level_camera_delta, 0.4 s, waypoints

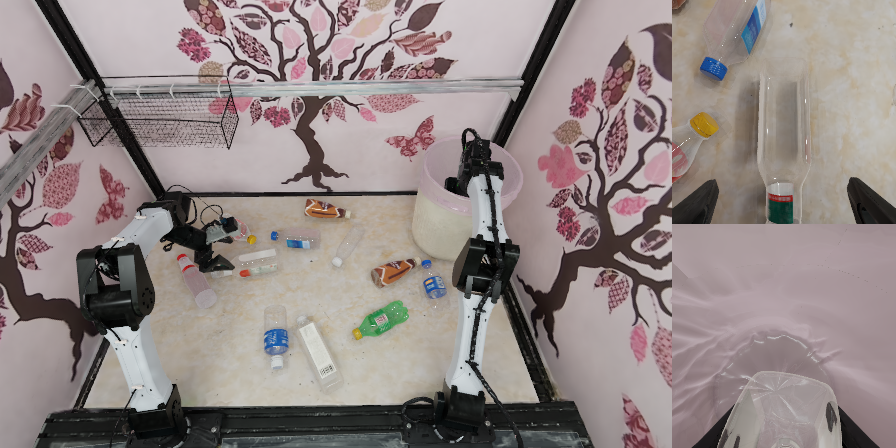R 373 727 701, 14 86 49, 98 -5 -19, 58. L -314 782 534, 59 80 14, 24 -1 -97, 89. Camera 887, 0 77 63, 100 1 0

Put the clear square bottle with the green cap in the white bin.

R498513503498499498483 L500500500500500501500
